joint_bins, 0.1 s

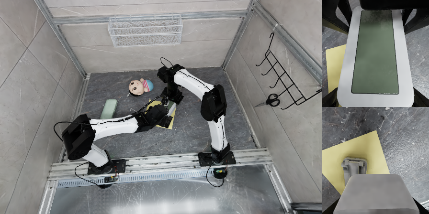R joints 35 120 111 -82 1 70, 330 -81 123, -1 -1 -100, -58 -82 2, 75. L joints -61 88 52 -11 -21 -18, 246 -20 121, 61 -39 -68, -56 -83 -3, 91. Camera -184 19 871, 54 -3 -84, -7 -100 0

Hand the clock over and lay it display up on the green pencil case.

128 128 128 128 128 128 91 129 130 129 129 129 129 255
